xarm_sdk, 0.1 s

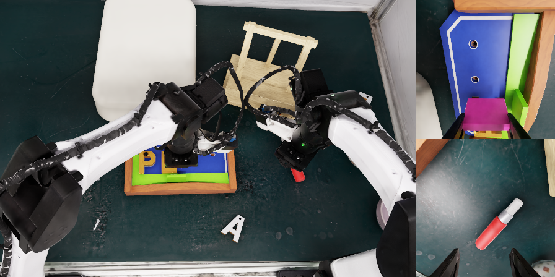R 279 -246 88, 5 1 -100, 77 -63 3, 58. L 282 1 80, 5 -4 -100, -100 -2 -5, 47. Camera -5 5 860, 38 -7 -92, -3 -100 7
right.set_servo_cartesian([279.3, -246.0, 87.7, 178.3, -2.4, 50.7])
right.set_gripper_position(523)
left.set_servo_cartesian([281.7, 1.1, 79.6, -177.3, -2.6, -89.1])
left.set_gripper_position(428)

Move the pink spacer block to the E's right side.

right.set_servo_cartesian([279.4, -245.7, 87.5, 178.3, -2.4, 50.7])
right.set_gripper_position(514)
left.set_servo_cartesian([281.5, 1.5, 76.8, -177.4, -2.4, -89.1])
left.set_gripper_position(21)
